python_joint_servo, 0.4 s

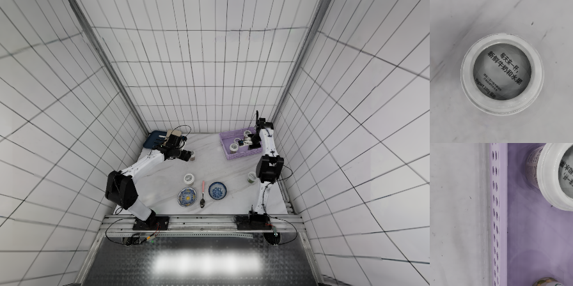R joints -8 122 125 -81 -15 -111, 449 -316 177, 21 24 -95, 94 22 26, 36. L joints -23 95 77 -39 -1 -1, 395 141 161, 51 -20 -84, -37 -93 -1, 90. Camera -127 -78 901, 64 0 -77, 0 -100 0
right.servo_j([-0.133, 2.138, 2.175, -1.414, -0.269, -1.931])
right.gripper.move(0.036)
left.servo_j([-0.399, 1.650, 1.336, -0.672, -0.026, -0.012])
left.gripper.move(0.090)

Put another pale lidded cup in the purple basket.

right.servo_j([-0.136, 2.149, 2.191, -1.445, -0.287, -1.949])
right.gripper.move(0.034)
left.servo_j([-0.394, 1.651, 1.341, -0.667, -0.013, -0.010])
